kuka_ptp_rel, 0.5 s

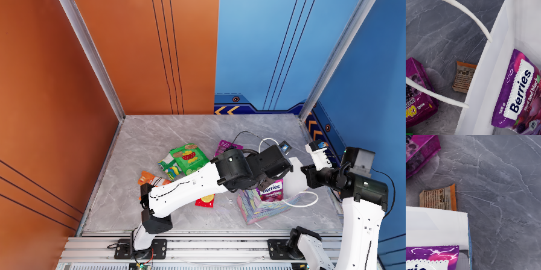R joints -23 50 67 -71 -26 -30, 212 -314 264, 67 20 -72, 28 -96 0, 2. L joints -76 115 139 -74 -24 -10, 183 -141 326, 54 -45 -71, -77 -61 -21, 22. Camera -138 51 879, 64 1 -77, 0 -100 -1

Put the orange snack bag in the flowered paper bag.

R: GRIP(0.0)
L: PTP_REL {A1 4.22, A2 -11.04, A3 -19.32, A4 -8.27, A5 -9.68, A6 -11.03}
